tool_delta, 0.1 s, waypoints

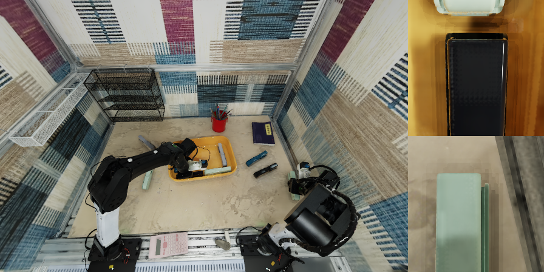R 445 764 302, 10 83 55, 98 1 -19, 50. L -87 758 353, 22 97 2, 14 -1 -99, 25. Camera 794, -1 78 63, 100 1 0

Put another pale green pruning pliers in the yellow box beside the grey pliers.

R500500500501500500501 L500500500500500499475
